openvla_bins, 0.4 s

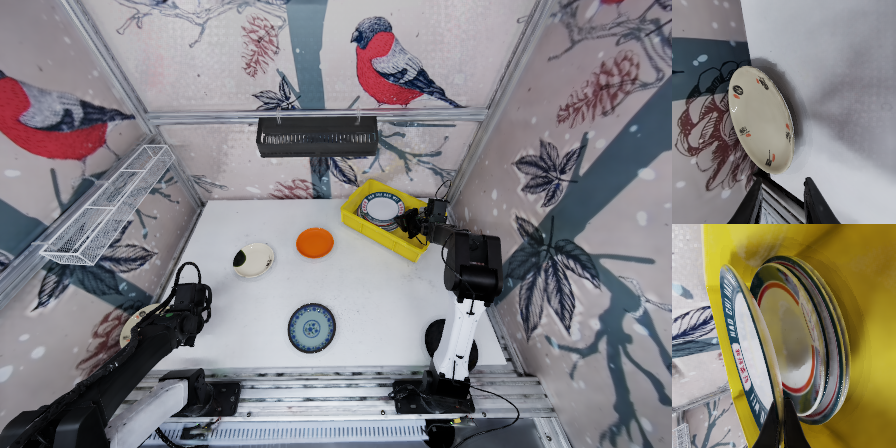R 239 -18 939, -50 -19 84, 31 87 39, 5. L -481 303 698, -70 32 64, 69 54 48, 30. Camera 795, -1 -64 -77

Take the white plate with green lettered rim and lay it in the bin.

128 128 128 128 129 129 0 128 128 129 128 128 127 85
